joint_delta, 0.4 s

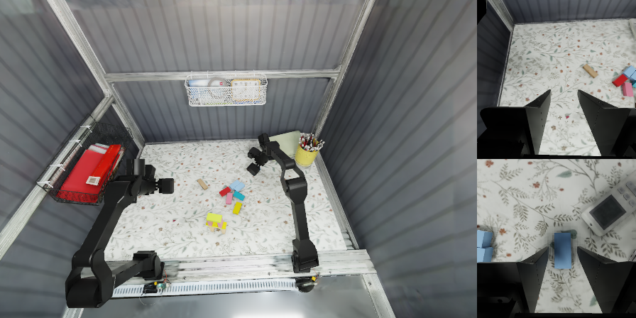R joints 11 137 111 -47 -13 -37, 513 -168 28, 24 29 -93, 77 -64 0, 46. L joints -2 66 62 -51 0 0, 297 293 210, 57 -2 -82, -4 -100 0, 44. Camera -129 -53 892, 63 -1 -78, -4 -100 -2

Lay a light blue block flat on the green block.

R500506487519502501499 L500500500500500500501
